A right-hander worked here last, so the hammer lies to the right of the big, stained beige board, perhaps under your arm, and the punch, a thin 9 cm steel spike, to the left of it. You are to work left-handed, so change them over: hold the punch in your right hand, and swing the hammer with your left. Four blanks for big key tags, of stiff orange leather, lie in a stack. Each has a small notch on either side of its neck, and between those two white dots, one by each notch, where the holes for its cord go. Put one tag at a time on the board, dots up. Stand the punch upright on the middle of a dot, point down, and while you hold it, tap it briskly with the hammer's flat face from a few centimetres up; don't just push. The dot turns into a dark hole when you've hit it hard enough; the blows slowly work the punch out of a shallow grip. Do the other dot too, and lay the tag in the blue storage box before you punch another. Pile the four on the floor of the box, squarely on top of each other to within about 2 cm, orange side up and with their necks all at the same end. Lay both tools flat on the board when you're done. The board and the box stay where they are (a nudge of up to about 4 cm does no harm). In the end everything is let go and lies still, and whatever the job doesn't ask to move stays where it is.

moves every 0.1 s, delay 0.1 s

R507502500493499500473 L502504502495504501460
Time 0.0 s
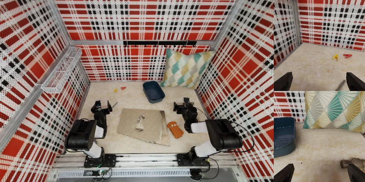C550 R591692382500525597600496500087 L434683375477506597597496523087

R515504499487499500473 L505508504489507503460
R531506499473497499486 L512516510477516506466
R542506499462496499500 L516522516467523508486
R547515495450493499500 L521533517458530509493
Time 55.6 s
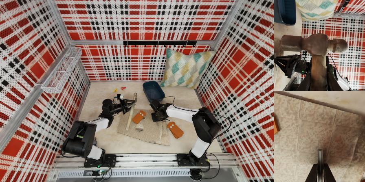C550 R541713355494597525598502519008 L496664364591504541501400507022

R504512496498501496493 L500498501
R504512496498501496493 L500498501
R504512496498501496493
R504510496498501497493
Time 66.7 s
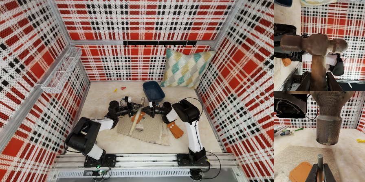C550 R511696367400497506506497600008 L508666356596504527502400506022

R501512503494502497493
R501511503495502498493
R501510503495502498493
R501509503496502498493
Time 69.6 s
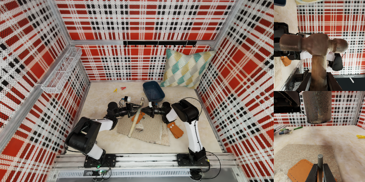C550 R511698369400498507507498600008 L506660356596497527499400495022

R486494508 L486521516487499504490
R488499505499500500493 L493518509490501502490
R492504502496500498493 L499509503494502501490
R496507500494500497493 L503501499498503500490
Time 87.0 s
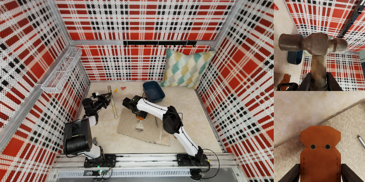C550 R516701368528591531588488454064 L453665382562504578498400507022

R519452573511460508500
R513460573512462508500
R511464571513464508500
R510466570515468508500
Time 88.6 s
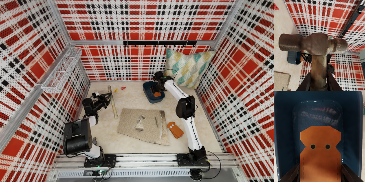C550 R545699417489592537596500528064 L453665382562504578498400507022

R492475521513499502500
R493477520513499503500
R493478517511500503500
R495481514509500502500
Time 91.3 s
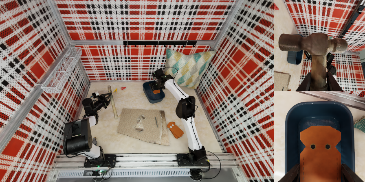C550 R543692423486587547596499529064 L453665382562504578498400507022

R495549511498498500500
R496560509495498499500
R498565504492498498500
R499564501491498497500
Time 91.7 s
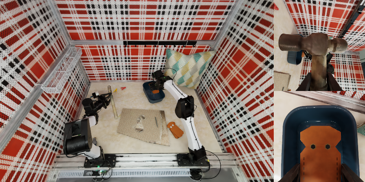C550 R542700426486587548596499529064 L453665382562504578498400507022

R500555500493498498500
R499545501496498499500
R499537501
R500536500497498500500
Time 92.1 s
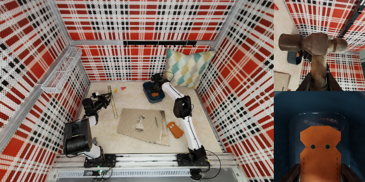C550 R542708426487588545596499530064 L453665382562504578498400507022

R500534499497498499500
R500530500497498500500
R500530499497498499500
R501530497496498499500
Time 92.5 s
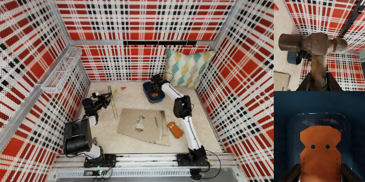C550 R542709427487588546596499529064 L453665382562504578498400507022

R501531496495498499500
R501531495495498499500
R501530496495498499500
R502528495495499499500
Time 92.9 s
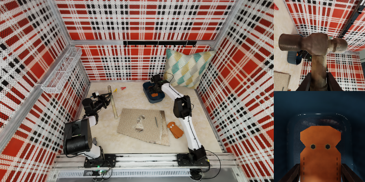C550 R541712427487588545595499530064 L453665382562504578498400507022

R502521496496499499500
R502509498
R500499501
R500497501
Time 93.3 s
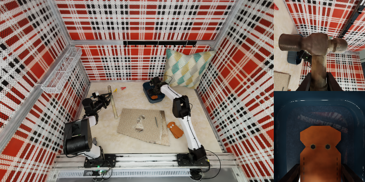C550 R542718425487590542595499531064 L453665382562504578498400507022

R500497501
R500498501
R500498501
R500498501
R500498501
R500498501
R500497501
R500498501
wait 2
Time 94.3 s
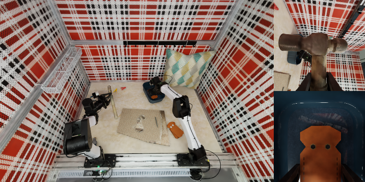C550 R541717426487589543595499531064 L453665382562504578498400507022

hold
R501501499
R501501499500500500514
R500501499500500500511
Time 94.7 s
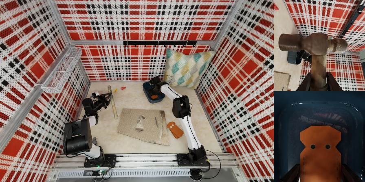C550 R541717426487590542595499531068 L453665382562504578498400507022

R500501499500500500506
hold
hold
hold
hold
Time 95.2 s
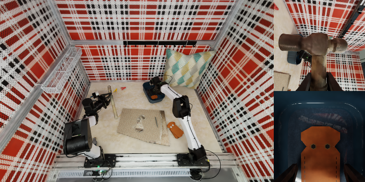C550 R541717426487590542595499531075 L453665382562504578498400507022

hold
hold
R500497501
R500497501
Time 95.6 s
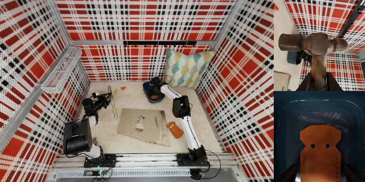C550 R541718425487590542595499531075 L453665382562504578498400507022

R500497501
R500497501
R500497500
R499497500
R499498500
R500498500
R500498501
R500498501
R500498500
R500491501
R500484501502500500500
R500467501503500501500
R500452500505500502500
R502434494505500502500
R503422489506500502500
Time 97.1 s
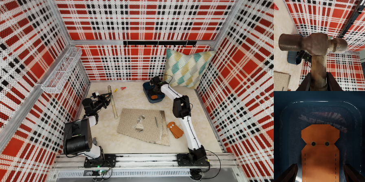C550 R542712425487589543595499531075 L453665382562504578498400507022

R511434468501498500500
R519453448496496498500
R527478428489493495500
R528492422487491495500
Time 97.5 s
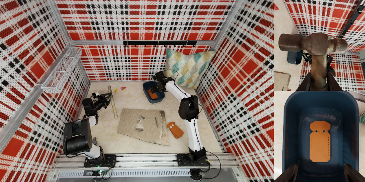C550 R546694411486590542594499534075 L453665382562504578498400507022

R528499421486490495500
R529500421487490495500
R529502422488490494500
R529505422488489494500
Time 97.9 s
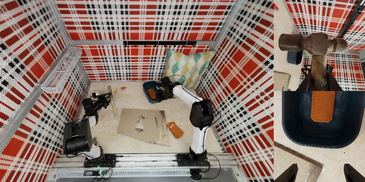C550 R556694386489595528591499542075 L453665382562504578498400507022

R529510422488489494500
R530514422488489494500
R530516420487489493500
R529516420487489493500
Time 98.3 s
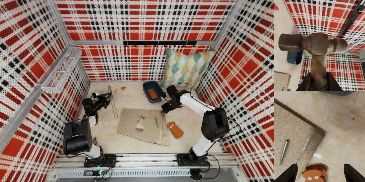C550 R566697361493598516586498551075 L453665382562504578498400507022

R529516421487489493500
R530517421487489493500
R526514436489491493500
R521511450491493494500
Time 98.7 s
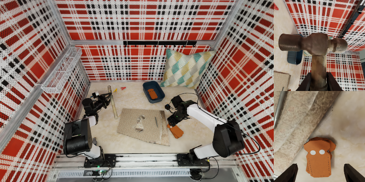C550 R574701338496600506580500559075 L453665382562504578498400507022

R514506470493496495500
R509504482494497496500
R506502489496498497500
R506502490496499497500
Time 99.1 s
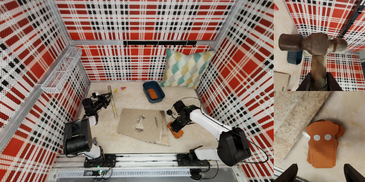C550 R576702334498600504579499562075 L453665382562504578498400507022

R506502490496499498500
R505502490496499498500
R505502491496499498500
R504501494497500498500
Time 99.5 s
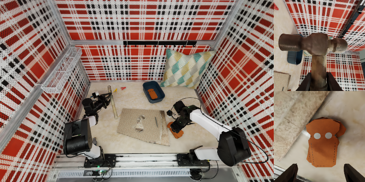C550 R577703332499600502578500563075 L453665382562504578498400507022

R502500497
R501500498
hold
hold
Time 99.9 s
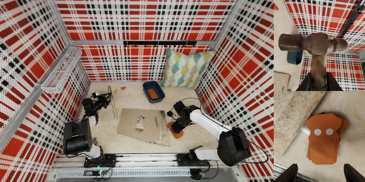C550 R578703331500600500578500563075 L453665382562504578498400507022

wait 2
R500507504500499501508
R500515507500498501508
R500524510500496500500
R498531511500495500500
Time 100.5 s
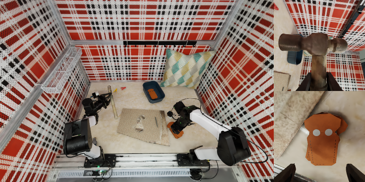C550 R578706332501600499578500563082 L453665382562504578498400507022

R497528511501495501500
R497522510503497501500
R498515509503498502500
R498512508503499501500
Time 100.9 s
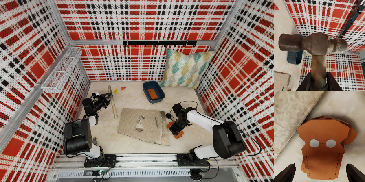C550 R578713333501600499576500565082 L453665382562504578498400507022

R498508506
R498506504
R498505503
R499504502
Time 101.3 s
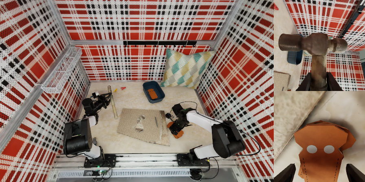C550 R578714334500600501576499565082 L453665382562504578498400507022

R499504501
R499504500
R499502500
hold
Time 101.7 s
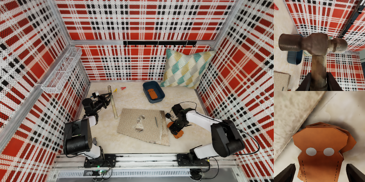C550 R578715334500600501576499565082 L453665382562504578498400507022

hold
hold
R500500500499499500495
R500500500499500500495
R500500500500500500492
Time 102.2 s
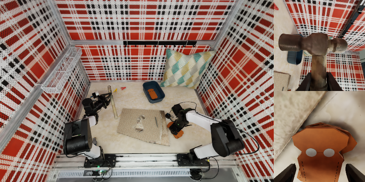C550 R578715334500600500575500566078 L453665382562504578498400507022

R500499501500500501492
R500498501500500501492
R499498501500500501492
R500499501500500500492
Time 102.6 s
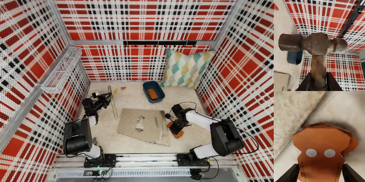C550 R578715334500600500575500566066 L453665382562504578498400507022

R500498501501500500492
R500498501501500500492
R500499501501500500495
R500499501500500500495
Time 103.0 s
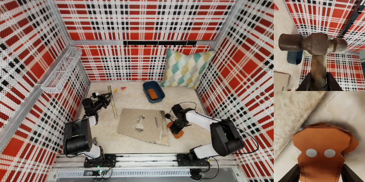C550 R578715334500600500575500566064 L453665382562504578498400507022

R500499501500500500506
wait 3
R500491501
R500484500
R498469501501502500500
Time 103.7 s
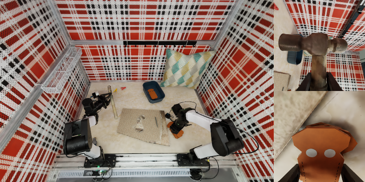C550 R578713335501600500575500566064 L453665382562504578498400507022

R496457500
R476463507500515500500
R457477511498527500500
R438494515496538500500
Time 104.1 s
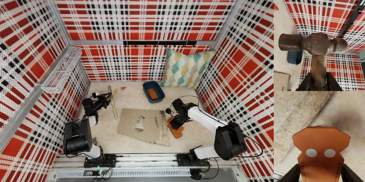C550 R571701340499600505580498560064 L453665382562504578498400507022

R432505518495547499500
R429507523497553500500
R427505526499556500500
R426505526499557500500
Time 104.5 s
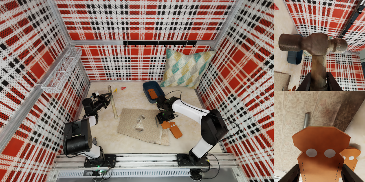C550 R547702347501600502597499524064 L453665382562504578498400507022

R426505525499557500500
R428507523498557500500
R430507521497557499500
R438511518496552498500
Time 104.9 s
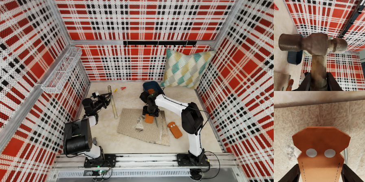C550 R520702359499600504597502474064 L453665382562504578498400507022

R446516513495547497500
R471527502494534496500
R490535493494523495500
R504534488494514495500
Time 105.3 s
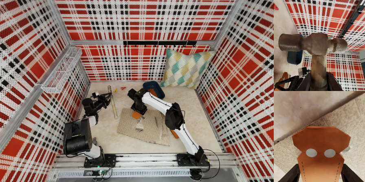C550 R504706365499600502581503442064 L453665382562504578498400507022

R503529492497508496500
R500524495498504498500
R498520497
R498517497
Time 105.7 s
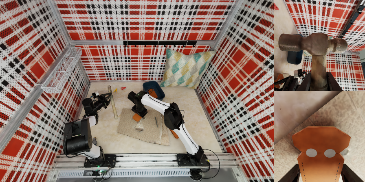C550 R505711363500600500578500437064 L453665382562504578498400507022

R499516496
R500515496
R500515495498501498500
R500515495498501498500
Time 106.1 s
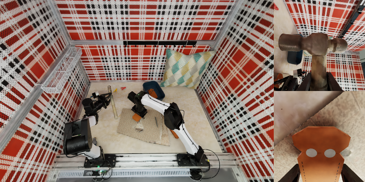C550 R505711364500600501578501437064 L453665382562504578498400507022

R500515495498501498500
R500513495498501498500
R499508496
R499503498
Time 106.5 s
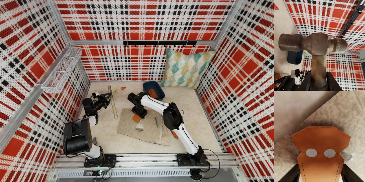C550 R505715363502600499577498436064 L453665382562504578498400507022

hold
hold
hold
hold
R500499500500500500514
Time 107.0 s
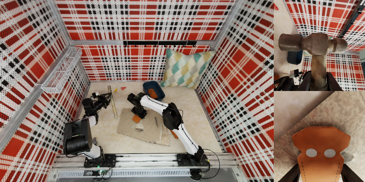C550 R505715363502600499577498436064 L453665382562504578498400507022

R500499500500500500513
R500499500500500500508
hold
hold
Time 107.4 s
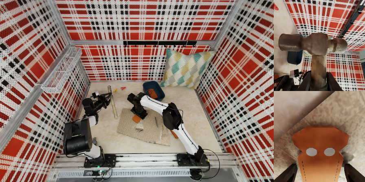C550 R505715363502600499577498436077 L453665382562504578498400507022

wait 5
R500492500
R500485500
R504471499501498500500
R508462497502495499500
R528469490504483498500
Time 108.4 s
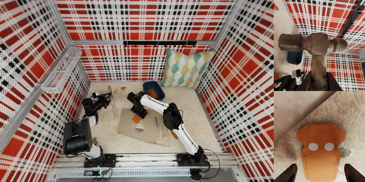C550 R505711362503600498577497437077 L453665382562504578498400507022

R545471486508472499500
R559475484511462500500
R557479493515456503500
R554486501517454504500
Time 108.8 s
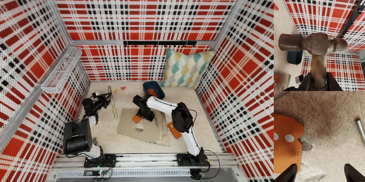C550 R524707350507600499592493463077 L453665382562504578498400507022

R552492503518454503500
R538493506516461503500
R525491510515468503500
R509491515512479503500
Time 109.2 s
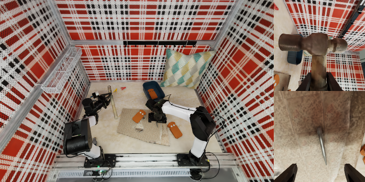C550 R541707346504600508600496498077 L453665382562504578498400507022

R501492515510487503500
R498492513508493502500
R500493511506496502500
R501493509506498502500
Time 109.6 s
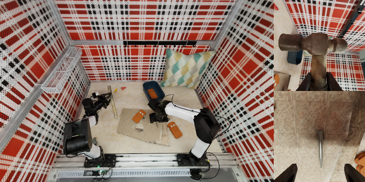C550 R541707347501599512600498509077 L453665382562504578498400507022

R501493508505498501500
R501493507505499501500
R501494506503500501500
R501497504
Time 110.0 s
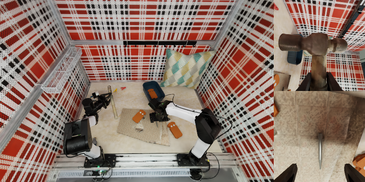C550 R542705349500599516599498510077 L453665382562504578498400507022

R501499501
hold
hold
hold
R499504501497500500460
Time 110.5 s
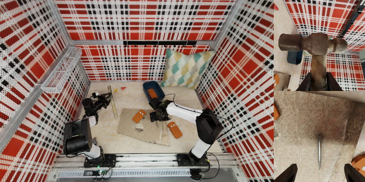C550 R542705350500599517600498510077 L453665382562504578498400507022

R498507503495500500460
R497515508489499499465
R496524511483499499485
R497529507483499499492
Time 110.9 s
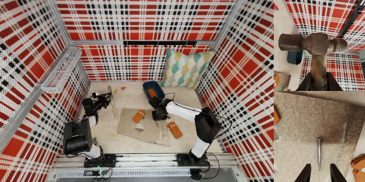C550 R541706354500599513600499509023 L453665382562504578498400507022

R498527499485498499500
R499521492489498499500
R497518494493498500500
R497516495495499500500
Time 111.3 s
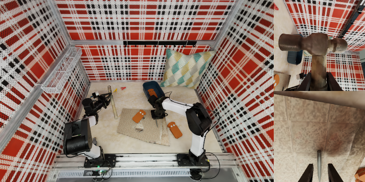C550 R541712355501600504599498510023 L453665382562504578498400507022

R497516496495499500500
R498516495495500500500
R499515494495500500500
R499513493495500500500
